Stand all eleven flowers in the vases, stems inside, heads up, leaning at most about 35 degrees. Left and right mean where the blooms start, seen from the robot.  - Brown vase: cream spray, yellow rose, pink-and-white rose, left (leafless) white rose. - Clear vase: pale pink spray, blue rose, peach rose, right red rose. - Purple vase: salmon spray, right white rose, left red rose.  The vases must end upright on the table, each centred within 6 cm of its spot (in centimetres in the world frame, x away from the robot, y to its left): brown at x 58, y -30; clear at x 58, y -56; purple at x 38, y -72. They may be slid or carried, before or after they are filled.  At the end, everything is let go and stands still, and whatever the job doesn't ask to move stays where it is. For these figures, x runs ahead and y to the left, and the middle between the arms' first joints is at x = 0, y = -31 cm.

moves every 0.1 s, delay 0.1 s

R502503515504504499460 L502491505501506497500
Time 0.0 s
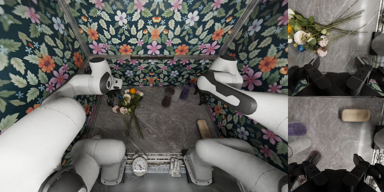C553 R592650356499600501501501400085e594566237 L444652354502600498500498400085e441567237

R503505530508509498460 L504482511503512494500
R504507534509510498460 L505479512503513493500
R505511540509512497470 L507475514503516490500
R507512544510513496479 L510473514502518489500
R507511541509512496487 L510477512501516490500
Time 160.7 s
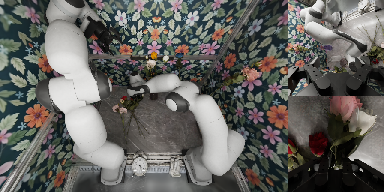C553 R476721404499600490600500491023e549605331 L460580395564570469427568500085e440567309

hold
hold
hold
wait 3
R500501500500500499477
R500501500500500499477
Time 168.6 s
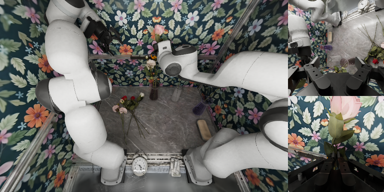C553 R522593424491522597597481513004e596558278 L460580395564570469427568500085e440567309

R504537498
R504538498
R505533498
R506539499
R506541500499502501496
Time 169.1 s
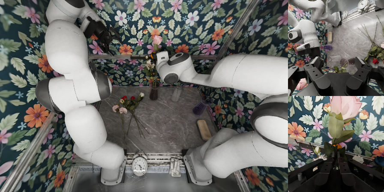C553 R521608424489523597597482516004e593558282 L460580395564570469427568500085e440567309

R506538500
R508541502499502503496
R510542503499502504496
R511537504499502504496
R513539505498502504496
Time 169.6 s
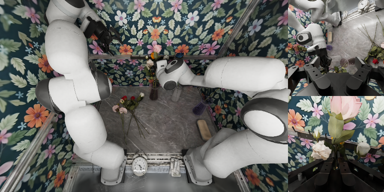C553 R522623425488526596598485516004e589559286 L460580395564570469427568500085e440567309

R514539506498502505496
R513530505498502505496
R513528505498502505496
R513525505498502505496
R510517503498501503518
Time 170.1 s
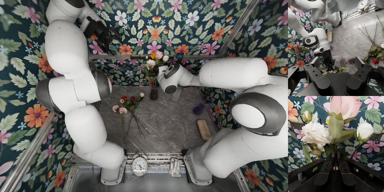C553 R526637427488529595598492515004e586560290 L460580395564570469427568500085e440567309

R508510502499501502518
R505504500500500501516
R503500500500500501508
R502499499
R503499499
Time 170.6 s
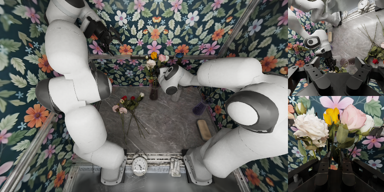C553 R527640428488530595599494515022e585561292 L460580395564570469427568500085e440567309

R504494484
R505490470
R505488462
R505483452500500500524
R506480446501500499524
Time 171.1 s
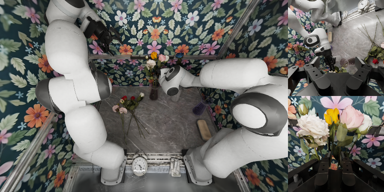C553 R528640424487530594599495516024e588560289 L460580395564570469427568500085e440567309

R505481447501500498521
R503480445502500498512
R502481445502500498500
R500482447502500498500
R499482446502499498500
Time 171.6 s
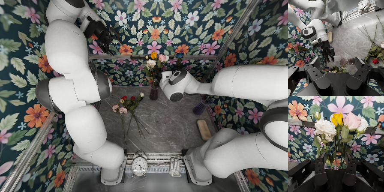C553 R526634408483531594598496519046e598558277 L460580395564570469427568500085e440567309

R499482447503499498500
R500482449503499498500
R503486460502500498500
R504488465502501498500
R505490470502502498500
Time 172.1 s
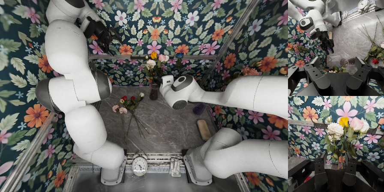C553 R522629392479531593597496523046e606559266 L460580395564570469427568500085e440567309

R504491473502502498500
R504492475502501497500
R505493478502501497500
R505494481502502498500
R505495483501502498500
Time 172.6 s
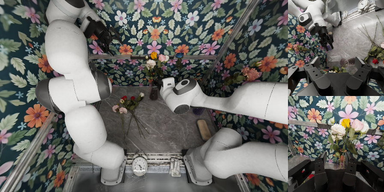C553 R521626385478530593597496524046e611560260 L460580395564570469427568500085e440567309

R505495484501502498500
R505495484501502498500
R505495485502502498500
R505496488502502498500
R506497490502502497500
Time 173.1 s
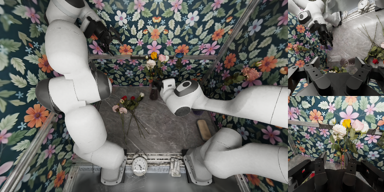C553 R520625382477530593597497525046e613561258 L460580395564570469427568500085e440567309

R506498492501502497500
R506499494501502498500
R506499494501502498500
R506499494501502498500
R505498494
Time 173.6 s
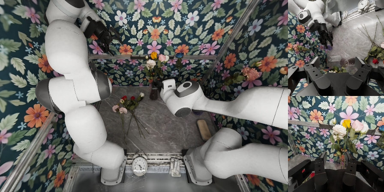C553 R521625381478530593597496525046e614562257 L460580395564570469427568500085e440567309

R503498495
R502498497
hold
hold
hold
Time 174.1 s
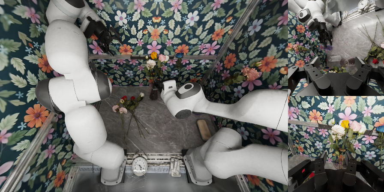C553 R522624379479529593597494523046e615563255 L460580395564570469427568500085e440567309

R499501502
R499501502
R499501502
R499501502
R499501502
R499501502
R499501502
R499501502
R499501502
R499501502
R499500502
R499499502
R499499501
R499498501
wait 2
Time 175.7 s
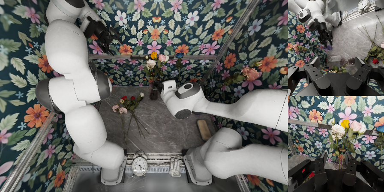C553 R522625380479530593597494523046e615562256 L460580395564570469427568500085e440567309

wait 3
R500500501e499499501
R499499505500502499500e496498503
R498497510499503498500e492497507
R497494517499505496500e486494511
R495493524498507494500e481493516
R494492530497509492500e475491521
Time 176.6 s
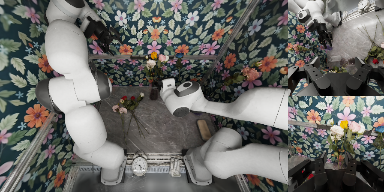C553 R522623382483530594598494520046e613562258 L460580395564570469427568500085e440567309

R491493535496510490500e469490526
R488496539494510488500e463490531
R486500541492511487500e459491535
R484505543490511486500e454493539
R482511543487511485500e451496542
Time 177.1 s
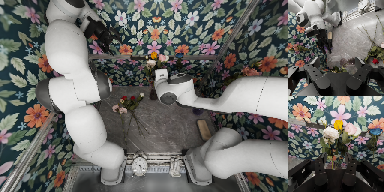C553 R520621395499538592598484507046e604559266 L460580395564570469427568500085e440567309

R480518541484510484500e448499545
R478525539481509484500e446503548
R475532536478507484500e445508550
R472540531475506484500e444512551
R468547525472503485500e444517552
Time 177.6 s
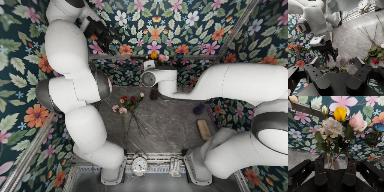C553 R515630407519557580595468500046e587559281 L460580395564570469427568500085e440567309

R464553518470501487500e444523552
R460558511467498489500e446527551
R457562504465496491500e448532550
R454564497464493494500e450536549
R450564491463491496500e453540547
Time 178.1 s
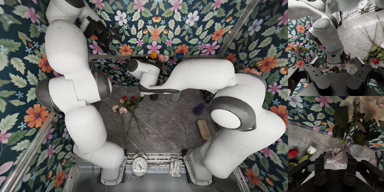C553 R503652409529581551590459515046e569566298 L460580395564570469427568500085e440567309

R448563485463489499500e456543544
R446561480464487502500e459545542
R446557476465486506500e464546538
R446552474466485508500e468547535
R448545473468484510500e472546532
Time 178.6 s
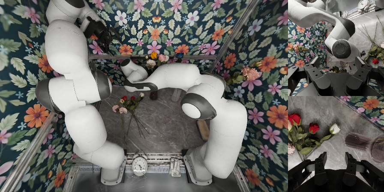C553 R486677399523597512587474542046e555580312 L460580395564570469427568500085e440567309

R450538474470485512500e475545529
R453532475473485513500e479543526
R457526477476487513500e483540522
R463520480480488512500e486536519
R468514484484490511500e489530516
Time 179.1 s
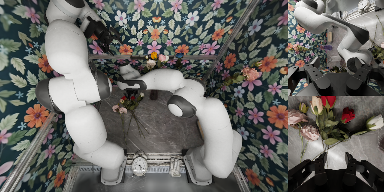C553 R469693387510597480580504559046e546594320 L460580395564570469427568500085e440567309

R475508489487492510500e493524513
R482502494491494508500e496517509
R489498498494495506500e498511507
R494495501497497504500
R496494501498498503500
